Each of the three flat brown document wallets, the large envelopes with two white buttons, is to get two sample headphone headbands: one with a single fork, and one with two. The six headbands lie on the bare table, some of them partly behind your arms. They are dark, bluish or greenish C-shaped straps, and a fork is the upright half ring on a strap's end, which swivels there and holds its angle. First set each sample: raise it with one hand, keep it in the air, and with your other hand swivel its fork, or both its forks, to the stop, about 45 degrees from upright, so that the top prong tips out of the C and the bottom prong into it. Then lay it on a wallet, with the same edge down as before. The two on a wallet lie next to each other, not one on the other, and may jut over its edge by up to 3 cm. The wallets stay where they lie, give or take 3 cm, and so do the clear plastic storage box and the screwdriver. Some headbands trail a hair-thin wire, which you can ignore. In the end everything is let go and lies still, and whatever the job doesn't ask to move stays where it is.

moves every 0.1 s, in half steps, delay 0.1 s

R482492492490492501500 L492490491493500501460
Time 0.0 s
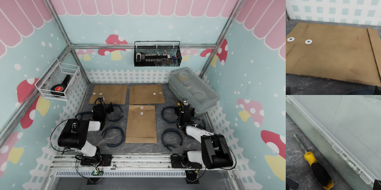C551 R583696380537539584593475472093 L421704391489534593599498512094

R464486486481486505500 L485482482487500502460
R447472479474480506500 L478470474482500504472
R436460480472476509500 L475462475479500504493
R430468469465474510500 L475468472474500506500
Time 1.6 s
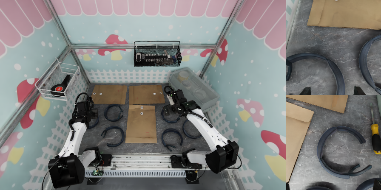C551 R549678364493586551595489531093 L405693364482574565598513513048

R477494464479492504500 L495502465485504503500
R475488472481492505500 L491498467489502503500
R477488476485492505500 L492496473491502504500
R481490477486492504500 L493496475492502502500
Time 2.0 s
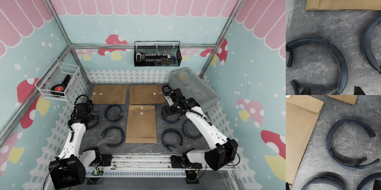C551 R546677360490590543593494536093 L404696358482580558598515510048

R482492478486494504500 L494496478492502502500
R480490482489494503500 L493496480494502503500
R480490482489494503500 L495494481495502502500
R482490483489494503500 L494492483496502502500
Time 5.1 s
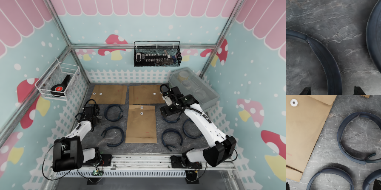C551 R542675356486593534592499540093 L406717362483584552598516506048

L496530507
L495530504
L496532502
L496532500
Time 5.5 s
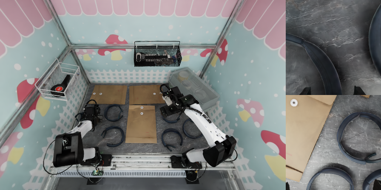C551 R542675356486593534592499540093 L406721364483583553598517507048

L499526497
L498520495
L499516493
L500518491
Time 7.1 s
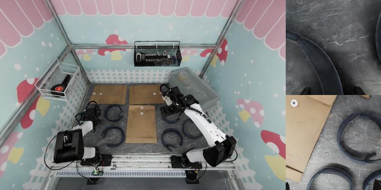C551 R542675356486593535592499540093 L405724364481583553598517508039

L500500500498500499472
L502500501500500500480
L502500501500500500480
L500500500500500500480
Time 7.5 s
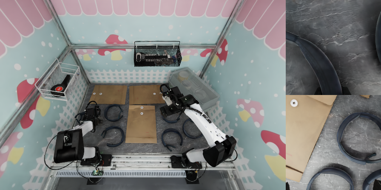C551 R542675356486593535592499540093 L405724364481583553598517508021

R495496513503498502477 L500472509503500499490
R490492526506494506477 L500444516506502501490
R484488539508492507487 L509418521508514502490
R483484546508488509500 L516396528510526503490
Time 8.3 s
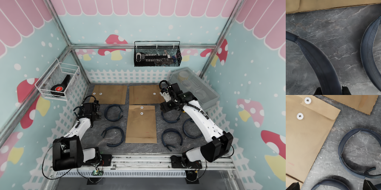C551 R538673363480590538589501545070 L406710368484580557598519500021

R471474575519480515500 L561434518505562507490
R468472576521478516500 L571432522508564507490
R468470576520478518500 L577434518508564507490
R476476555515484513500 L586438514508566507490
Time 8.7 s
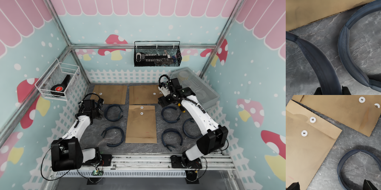C551 R534669376470585543585503552070 L415704370498582558593522472021

R485484531511488509500 L592440513506564506490
R494492510506492506500 L594442509505564503490
R498494503502494504500 L595446510505562503490
R501496503 L569462505503546502490
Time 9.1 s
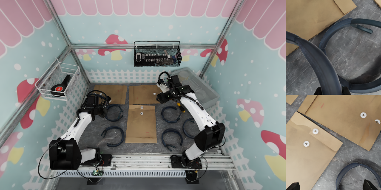C551 R531667381465582546582503557070 L428696372513581557580525446021

R502496504 L570464503503546502490
R502496504 L574458503503550502490
L562462505504542500490
L570458506504546500490
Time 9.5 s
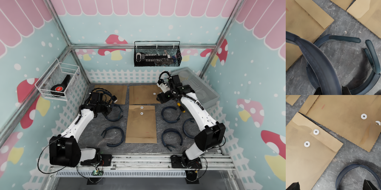C551 R531667381464581546581504558070 L438692373524582553567526430021

L575462501504550500490
L591464499503556502490
L600468495504562500490
L599482487503562499490
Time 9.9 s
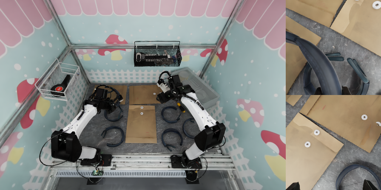C551 R531667381463581546581504558070 L449688374533582546549527417021

L599492483502562501490
L573492484503546499490
L573494481503546499490
L576496479504546498490
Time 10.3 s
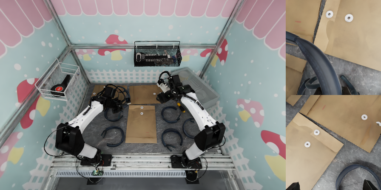C551 R531667381463581545581504558070 L462690372542584535525526407021

L568494486502540497490
L578498480502544497490
L581498475502546497490
L572494479502542497490
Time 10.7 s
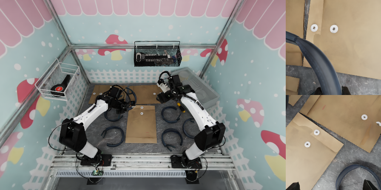C551 R531667381463581545581504558070 L471692370545585526507525404021

L580494472500544496490
L583492471500546496490
L575490474500540496490
L578492468498544495490
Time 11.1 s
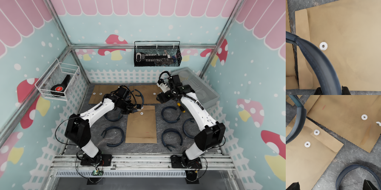C551 R531667381463581545581504558070 L482694367548586516488525404021

L573492468498542495490
L571490469498540495490
L554490473498530495490
L544488475498526495490
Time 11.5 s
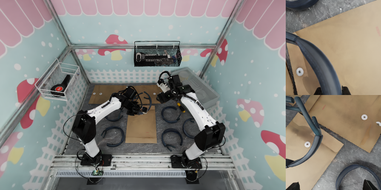C551 R531667381463581545581504558070 L493695363549587508471524407021

L538488478498524495490
L540488479497524494490
L540490479496524495490
L533490478496522495490
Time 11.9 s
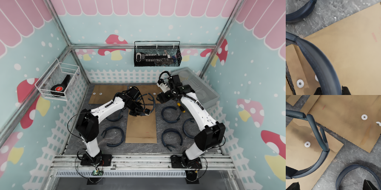C551 R531667381463581545581504558070 L498695362548587503463524410021

L530490480497520494490
L528488479497518494490
L528488479497518494490
L529488482497516494490
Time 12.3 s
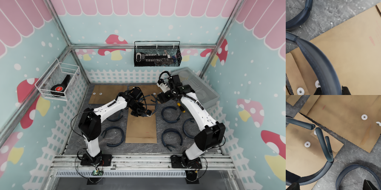C551 R531667381463581545581504558070 L501696360548588500457524413021

L523488483495514493490
L518488485495510493490
L514488487495510493490
L511486488497508494490
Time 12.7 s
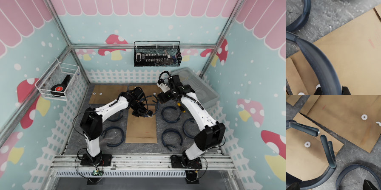C551 R531667381463581545581504558070 L502696360548588499455523414021

L513486489497508494490
L513486489497508494490
L513488489497508494490
L508494491496506495490
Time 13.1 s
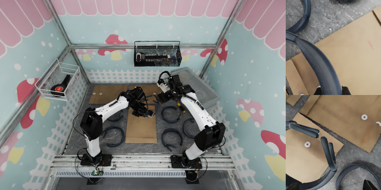C551 R531667381463581545581504558070 L503695359549587497453524415021

L503498495
L499500497
hold
hold
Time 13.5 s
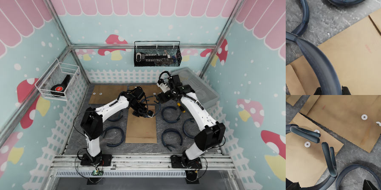C551 R531667381463581545581504558070 L504695358550586494452523415021

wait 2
R481520510
R460540521
R450554527
R446572529
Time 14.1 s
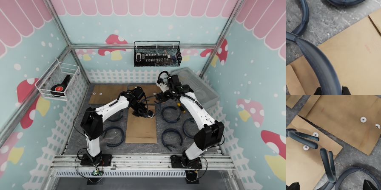C551 R529668384463581547581503558070 L504695358550586494452523415021

R453580533
R461574536
R471556527
R477538517
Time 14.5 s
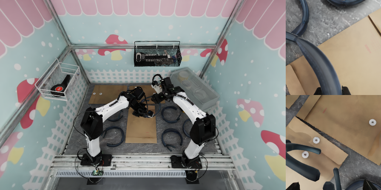C551 R522680389463582545581504558070 L504695358550586494452523415021

R472514525
R465500538
R458488550
R459478552
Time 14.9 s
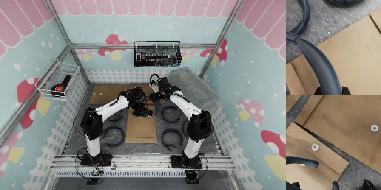C551 R518681394463581545581504559070 L503695359550587495453522415021

R467474550 L506498494
R472470546 L505500491
R481474533 L504500489
R485478526505506503500 L505502482497506501490
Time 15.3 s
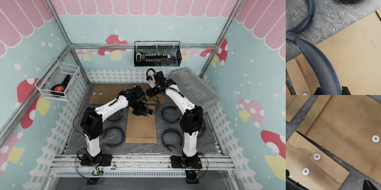C551 R513678401463583542580506559070 L503694361550586499455525414021

R505494498510506503500 L506502473496508500490
R521506480511506504500 L507502472496508500490
R535514462511504504500 L508502474496508500490
R542510455513504505500 L505498491
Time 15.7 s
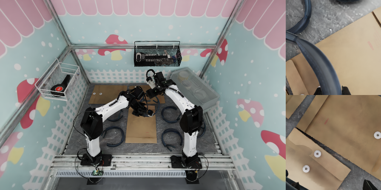C551 R515681398464584540581506559070 L504695358549587496453522415021

R546496468513502505500 L497498510
R550488478513500505500 L491500520503492499490
R550476501511500504500 L491502520503492499490
R549478512508496502500 L492500518502492501490
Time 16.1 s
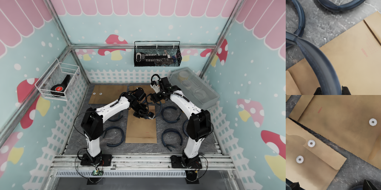C551 R523684394466583544583504556070 L505695355550586492449522417021

R546478508505494503500 L494498515502494501490
R546478501503492502500 L495498509
R554480498502494501500 L495500504
R571482501 L495500504
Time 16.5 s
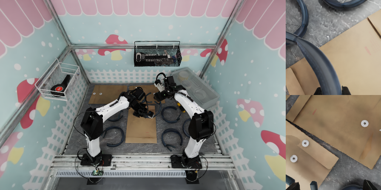C551 R528682396463581545582506557070 L505695357551586494450523417021

R576488508 L496500502
R569492512
R546492508504498493500 L497500498
R543498506503500490500 L493502496
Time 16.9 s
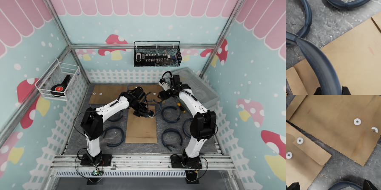C551 R536681397459580544581509559070 L506694358552585496451526417021

R526484483501502489500 L490504494497498505490
R510464462501504489500 L488504493497498505490
R518438448501506489500 L488504493497498505490
R523410439503504490500 L490504494
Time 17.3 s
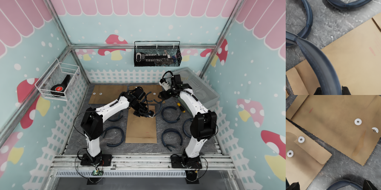C551 R537680396459580543580509559070 L506694358552586495451525417021

R495396444504504493500 L494500499
R461402448
R460442457 L504498500
R476480461492500498500 L506496501
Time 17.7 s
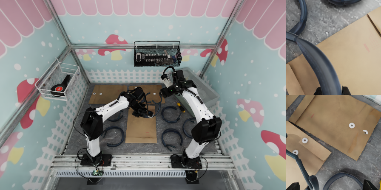C551 R535664392463579549581502558070 L504695357549587494452522415021

R501506470489504499500 L508498502
R508508477491504500500 L508498502
R506504481494504499500 L508498502
R504504481494502499500 L508498502
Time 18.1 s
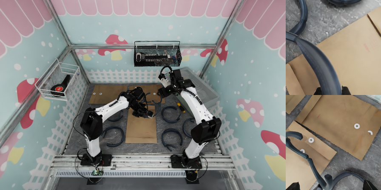C551 R533663389463580547581503559070 L504695357549587495452522415021

R504502484 L507498499
R502500488 L505498498
R500498491
R498496495
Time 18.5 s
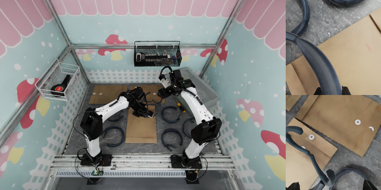C551 R533663388464581545582504558070 L504695358550587496452524416021

hold
hold
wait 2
R512510486500492500500 L493506524496494500490
R524520470497484501500 L487514548491486500490
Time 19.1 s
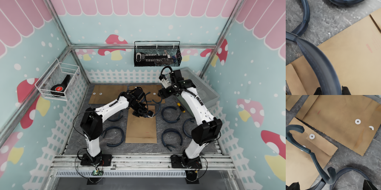C551 R534663387464582545582504558070 L504695358550586496452524416021

R532528456496476500500 L483520571488478498490
R532524452497468501500 L479530589485472498490
R522522453499466502500 L482538580484474500490
R520528449496462502477 L485540579482474499490
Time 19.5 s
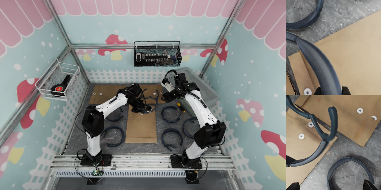C551 R540668381463584540578505562070 L501696368552585499461522410021

R520530445496460502477 L485538579482474499490
R524532442496460502487 L484536585483474497490
R524532438496458502500 L478540584480472498490
R522532437495458504500 L477544581479470497490
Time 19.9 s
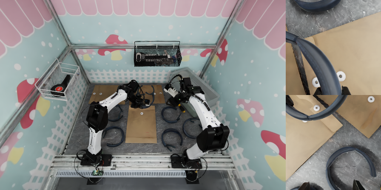C551 R546673373458585532569506572047 L498699381554584502474518405021

R522532437495458504500 L476546578478470499490
R521534434494460506500 L476548578479470497490
R521534434494460506500 L473548579479470497490
R519532435494460506500 L473548576479470497490
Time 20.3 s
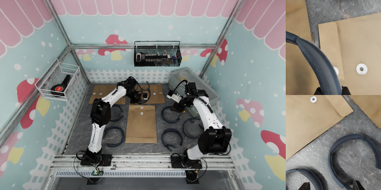C551 R553679365455586523557508581047 L494703395555583505489513401021

R521534431494458506500 L472554574479470497490
R525538424493456508500 L472562569477472496490
R519530435493462508500 L480560548479478497490
R517528434495462509500 L486566529482484499490
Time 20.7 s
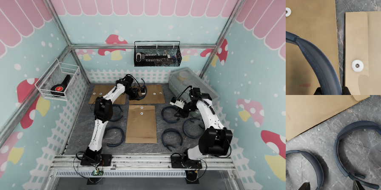C551 R559686357453587513545510589047 L490708408557582509504508400021

R513524436495464509500 L492566509484490500490
R514526434494466510500 L497562505488494500490
R507514451494474510500 L500558504490496501490
R501512457495476509500 L496560502490496501490
